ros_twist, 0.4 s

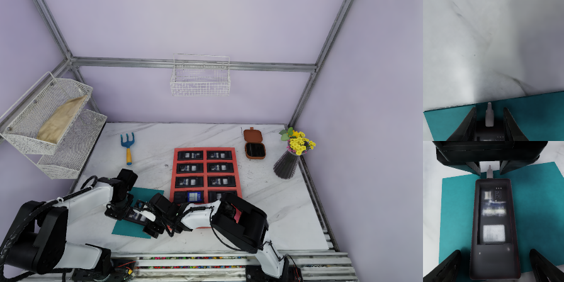R 184 181 18, 16 67 -73, 97 -24 -1, 81. L 209 310 22, 5 26 -97, 98 -21 -1, 32. Camera -98 -54 862, 65 0 -76, 3 -100 3

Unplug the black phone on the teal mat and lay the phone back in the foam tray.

right_twist: {linear: {x: 0.001, y: 0.001, z: 0.003}, angular: {x: 0.00, y: 0.00, z: 0.00}}
right_gripper: {position: 0.080}
left_twist: {linear: {x: 0.000, y: 0.001, z: -0.001}, angular: {x: 0.01, y: 0.00, z: -0.01}}
left_gripper: {position: 0.032}
